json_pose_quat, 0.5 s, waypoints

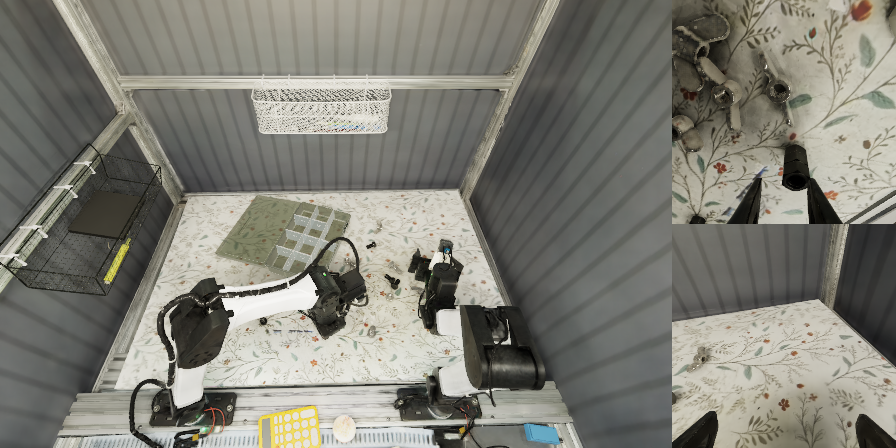R 370 -353 110, 94 -24 -26, -25 -97 -4, 94. L 186 -24 56, 5 1 -100, -86 -51 -5, 32. Camera -124 -50 874, 63 -1 -77, -2 -100 -1
{"right": {"position": [0.370, -0.353, 0.110], "rotation": [0.063, 0.785, -0.113, 0.606], "gripper": 0.094}, "left": {"position": [0.186, -0.024, 0.056], "rotation": [0.016, -0.869, 0.494, -0.018], "gripper": 0.032}}

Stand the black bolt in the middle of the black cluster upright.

{"right": {"position": [0.371, -0.353, 0.111]}, "left": {"position": [0.300, -0.060, 0.098], "rotation": [-0.011, -0.943, 0.121, -0.310], "gripper": 0.033}}
